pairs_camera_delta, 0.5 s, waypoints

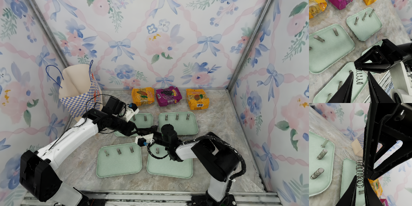R -82 150 827, -89 -23 39, 16 -97 -20, 16. L -101 135 793, 55 34 76, 74 24 -63, 32. Camera 878, -3 -64 -76

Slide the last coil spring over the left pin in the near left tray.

R: position x=+0 y=-1 z=-1 rotation rx=-39.5 ry=-10.4 rz=+17.0 grip=-16 | L: position x=+4 y=-10 z=+10 rotation rx=-1.3 ry=-0.3 rz=+1.0 grip=+1
